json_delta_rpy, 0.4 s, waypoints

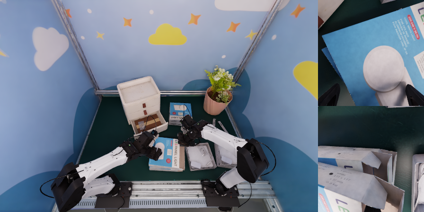R 232 -90 98, 1 35 -94, -10 -93 -35, 0. L 192 76 112, 33 -48 -81, -53 -81 26, 92. Camera -127 59 897, 65 -1 -76, 0 -100 1

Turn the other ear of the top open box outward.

{"right": {"position": {"x": 18.3, "y": -3.0, "z": 1.0}, "rotation": {"roll": 0.8, "pitch": -0.9, "yaw": 0.9}}, "left": {"position": {"x": -10.1, "y": 16.8, "z": -22.6}, "rotation": {"roll": 5.1, "pitch": 2.7, "yaw": 0.4}, "grip": 1.00}}
